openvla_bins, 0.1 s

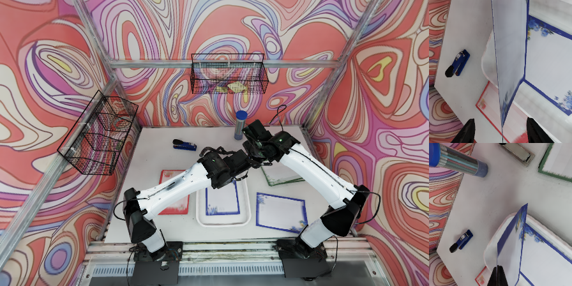R 158 32 765, -7 6 100, 50 86 -2, 1. L 11 116 729, -8 7 99, 46 89 -2, 50. Camera 882, 0 -64 -77

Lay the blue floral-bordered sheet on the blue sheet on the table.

133 132 127 125 129 131 0 128 133 131 124 125 120 141
